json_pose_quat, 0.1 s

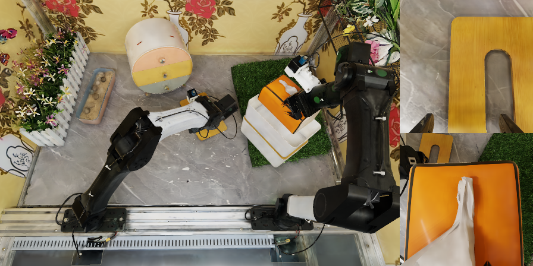R 290 -305 277, 41 31 -86, 57 -82 -3, 78. L 371 -28 40, 51 23 -83, 43 -90 1, 64. Camera -103 -20 846, 46 -2 -89, -1 -100 2
{"right": {"position": [0.290, -0.305, 0.277], "rotation": [0.093, -0.920, -0.285, -0.252], "gripper": 0.078}, "left": {"position": [0.371, -0.028, 0.040], "rotation": [0.060, -0.932, -0.210, -0.287], "gripper": 0.064}}

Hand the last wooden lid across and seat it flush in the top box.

{"right": {"position": [0.289, -0.306, 0.237], "rotation": [0.086, -0.916, -0.291, -0.263], "gripper": 0.058}, "left": {"position": [0.370, -0.027, 0.012], "rotation": [0.067, -0.933, -0.213, -0.282]}}
